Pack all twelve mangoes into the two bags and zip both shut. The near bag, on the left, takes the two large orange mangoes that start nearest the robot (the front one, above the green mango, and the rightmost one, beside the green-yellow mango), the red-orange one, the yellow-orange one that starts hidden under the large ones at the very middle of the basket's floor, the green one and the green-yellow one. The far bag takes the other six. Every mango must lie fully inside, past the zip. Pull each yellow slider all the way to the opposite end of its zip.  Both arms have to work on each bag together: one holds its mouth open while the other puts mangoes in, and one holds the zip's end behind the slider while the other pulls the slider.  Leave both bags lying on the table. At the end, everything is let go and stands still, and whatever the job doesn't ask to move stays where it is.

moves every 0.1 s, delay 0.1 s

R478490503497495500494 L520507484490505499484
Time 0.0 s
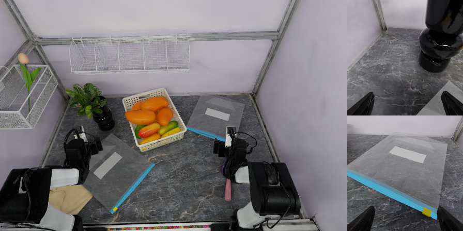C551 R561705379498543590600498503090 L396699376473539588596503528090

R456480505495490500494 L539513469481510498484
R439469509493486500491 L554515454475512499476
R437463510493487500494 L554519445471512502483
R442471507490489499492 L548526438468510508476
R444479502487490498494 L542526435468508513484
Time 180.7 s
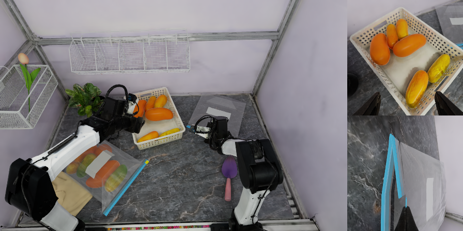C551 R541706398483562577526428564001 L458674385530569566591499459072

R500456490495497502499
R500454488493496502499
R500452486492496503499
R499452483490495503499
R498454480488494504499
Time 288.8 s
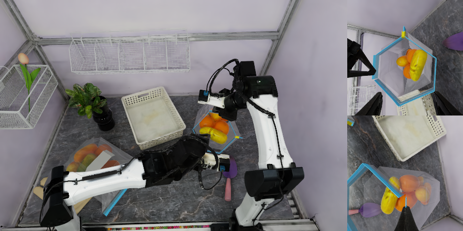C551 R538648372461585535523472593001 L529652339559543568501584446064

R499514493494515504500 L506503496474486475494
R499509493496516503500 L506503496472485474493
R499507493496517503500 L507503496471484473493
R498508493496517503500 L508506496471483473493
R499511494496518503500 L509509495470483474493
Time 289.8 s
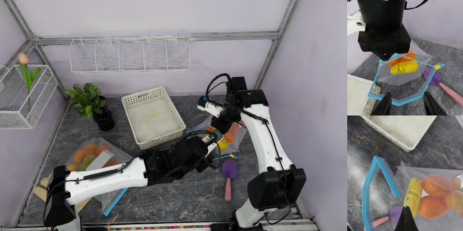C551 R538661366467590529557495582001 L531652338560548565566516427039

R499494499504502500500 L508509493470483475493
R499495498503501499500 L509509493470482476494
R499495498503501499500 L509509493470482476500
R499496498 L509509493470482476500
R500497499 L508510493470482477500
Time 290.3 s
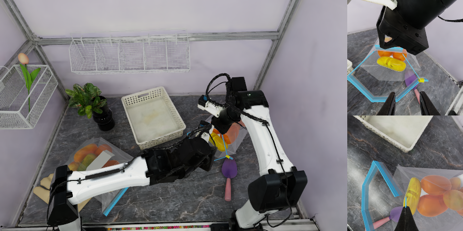C551 R538660366468589532559492581001 L533653337561550562579470447031

L508510493470481477500
L508509493470481477500
L508510493470481478500
L507511493470480478500
L508511493470480479500
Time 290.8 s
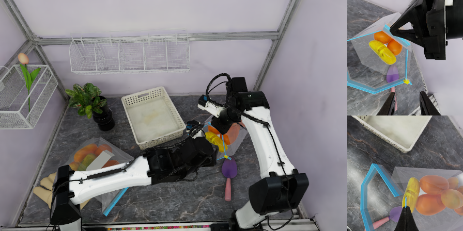C551 R538659366468589533559491580001 L534653335561552559573434483031

L507512493470480479500
L507511493470480479500
L507512493470480480500
L507511493470479480500
L507512492470479480500
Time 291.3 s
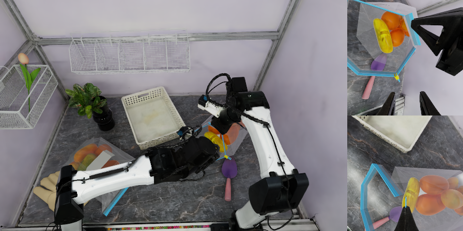C551 R538659366468589533559491580001 L536653334561555557549417526031

L505512493478485487500
L504512495486491493500
L504511496493496498500
L504510496496499500500
L504510497498501502500
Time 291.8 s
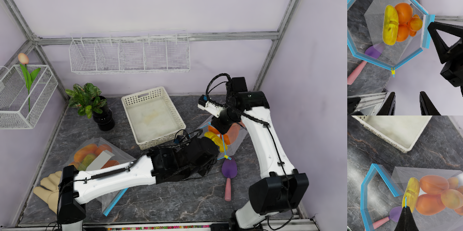C551 R538659366468589533559491580001 L536654334561556556533418547031

L504510497498501502500
L503509497499501503500
L502506497
L500502498
L500498500
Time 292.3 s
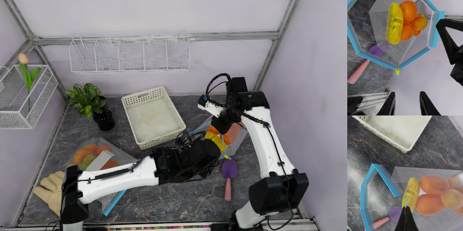C551 R538659366468589533559491580001 L537657332560559554535420548031

L499498501
L499498502
hold
hold
hold
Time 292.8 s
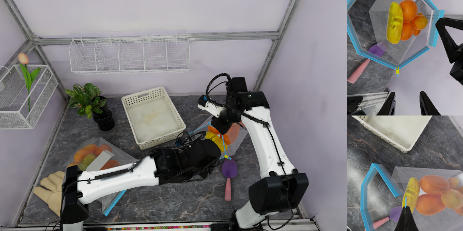C551 R538660366468589533559491580001 L537656332560558554535419548031

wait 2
L505507502501500500500
L510513504502500499500
L516520505503500499500
L518526507504500500500
L513524506503500501500
L512521506504499500500
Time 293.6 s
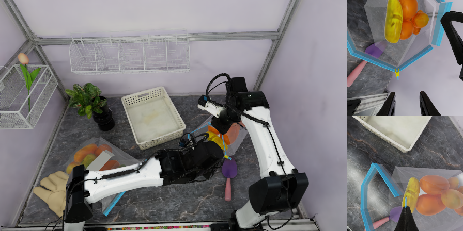C551 R538660366468589533559491580001 L542662334561557555535419546031

L511516506504499499500
L511515506504499499500
L508514504503499500500
L506515504503499500500
L505514503503499500500
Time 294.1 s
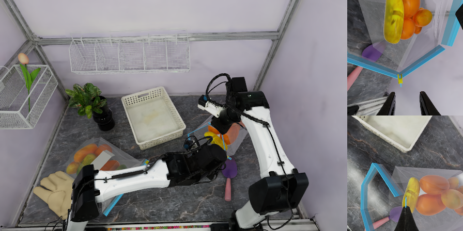C551 R538660366468589533559491580001 L545665335562555556534417544031

L506514503503499500500
L507515503503499501500
L507516503503499501500
L506515503503499501500
L504511502
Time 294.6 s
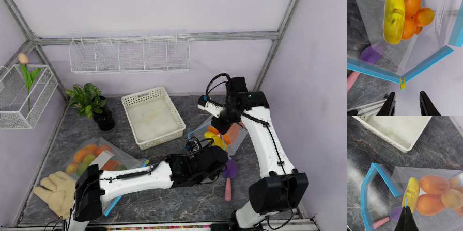C551 R538660366468589533559491580001 L547668336562554557534416543031

L502508501
L501507501
L501508500
L500509500
L501509500
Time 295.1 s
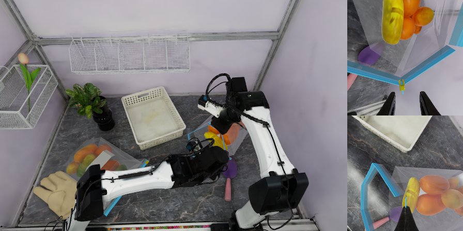C551 R538660366468589533559492580001 L547668336562553557533416542031

L500508500
L501506500
L500503500
hold
hold
